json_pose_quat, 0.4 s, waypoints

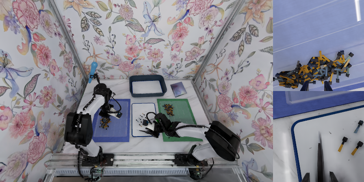R 184 -21 41, 16 67 -72, 97 -23 0, 24. L 276 266 90, -1 0 -100, -94 33 0, 20. Camera -138 65 873, 64 -1 -76, 0 -100 1
{"right": {"position": [0.184, -0.021, 0.041], "rotation": [0.230, -0.728, -0.575, -0.293], "gripper": 0.024}, "left": {"position": [0.276, 0.266, 0.090], "rotation": [0.003, 0.579, -0.815, 0.000], "gripper": 0.020}}

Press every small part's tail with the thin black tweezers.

{"right": {"position": [0.182, -0.020, 0.041], "rotation": [0.235, -0.728, -0.577, -0.287]}, "left": {"gripper": 0.021}}
